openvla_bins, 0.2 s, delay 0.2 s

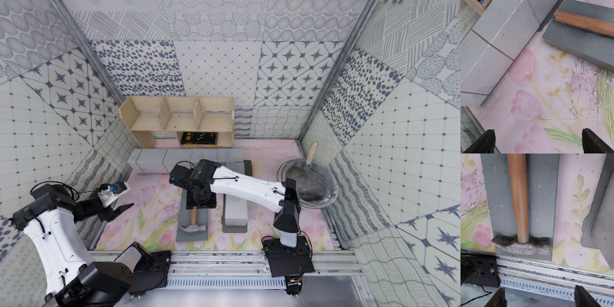R -116 207 600, -17 62 77, 98 3 19, 54. L -411 171 588, 33 -3 94, 59 79 -18, 70. Camera 804, 0 -63 -78

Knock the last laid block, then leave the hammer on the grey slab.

done
